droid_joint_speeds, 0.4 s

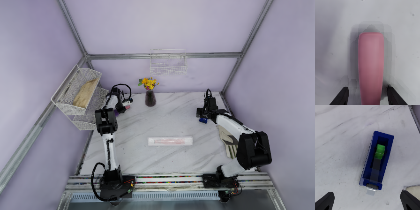R joints 8 88 61 -25 15 11, 407 -286 135, 63 -17 -76, -17 -98 8, 93. L joints 7 141 120 -52 0 65, 544 365 21, 30 2 -96, -81 -52 -26, 53. Camera -146 61 888, 65 0 -76, -2 -100 -1

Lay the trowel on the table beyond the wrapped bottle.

[0.00, 0.17, 0.16, -0.10, 0.12, 0.30, 0.00, 0.00, 0.00, 0.00, 0.00, 0.00, 0.00, 0.44]
